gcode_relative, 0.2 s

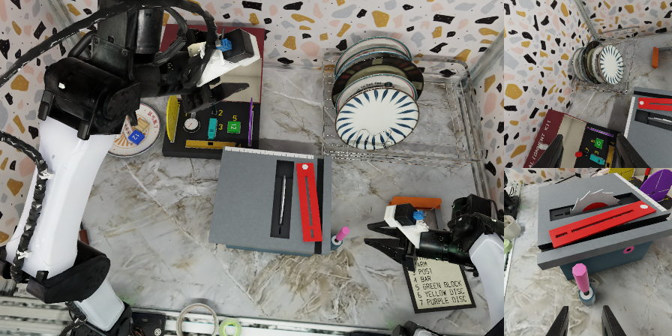R 215 -222 144, 22 86 -45, 95 -29 -11, 30. L 369 72 443, 52 -71 -48, -84 -32 -44, 47. Camera -7 22 887, 43 2 -90, 8 -100 1

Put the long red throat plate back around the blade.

T1 G91 G1 X8.7 Y-3.1 Z20.4 A-8.2 B6.0 C-5.0 S56.3
T2 G91 G1 X0.0 Y0.0 Z0.0 A0.0 B0.0 C0.0 S47.6
